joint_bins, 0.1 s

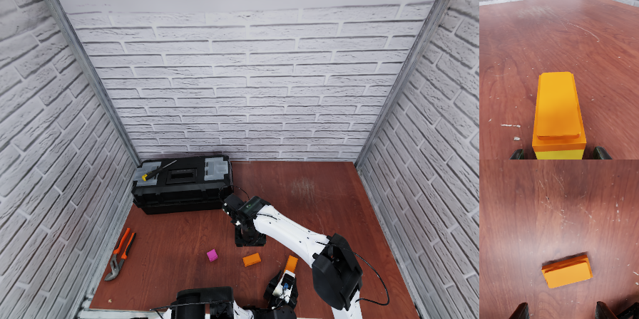R joints 47 116 101 -70 3 44, 286 -17 104, 8 1 -100, 3 -100 -1, 48. L joints -83 131 58 47 -54 -19, 195 -149 18, 87 -42 -28, -44 -90 -3, 48. Camera -53 -12 891, 69 4 -72, 3 -100 -3

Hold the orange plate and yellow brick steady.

132 134 137 127 129 124 137 128 129 128 132 126 130 135
